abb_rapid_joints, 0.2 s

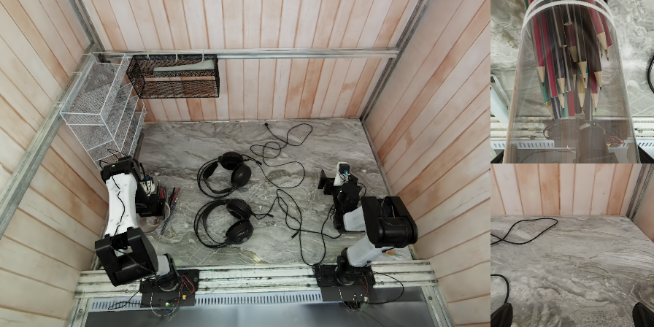R joints -1 90 12 67 4 -2, 366 -327 98, 97 -10 -21, -9 -100 3, 94. L joints 18 77 69 -89 0 16, 172 362 151, -13 -4 -99, 5 -100 4, 87. Camera -192 46 986, 57 -1 -82, -3 -100 0
T_ROB_R: MoveAbsJ [-1.5,90.0,11.7,67.3,4.2,-1.7], vmax, fine, tool0;
T_ROB_R: g_MoveTo 93.6;
T_ROB_L: MoveAbsJ [17.9,76.9,68.6,-89.4,0.1,15.7], vmax, fine, tool0;
T_ROB_L: g_MoveTo 86.6;

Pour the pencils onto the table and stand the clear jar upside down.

T_ROB_L: MoveAbsJ [17.8,76.7,68.7,-84.6,-0.5,15.5], vmax, fine, tool0;
T_ROB_L: g_MoveTo 76.5;
